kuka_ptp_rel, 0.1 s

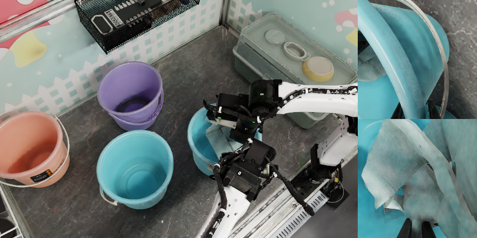R joints 42 90 79 -76 8 12, 231 -134 148, 14 -8 -99, 48 -87 14, 9. L joints -72 87 74 -49 -18 61, 172 -26 170, 45 -32 -83, -67 49 -56, 17. Camera 7 286 962, 41 -32 -86, -62 -79 0

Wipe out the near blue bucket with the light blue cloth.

R: PTP_REL {A1 -0.02, A2 0.06, A3 0.09, A4 -0.13, A5 -0.02, A6 0.17}
R: GRIP(0.0)
L: PTP_REL {A1 0.01, A2 -0.30, A3 -0.17, A4 0.53, A5 -0.19, A6 0.27}
L: GRIP(3.2)
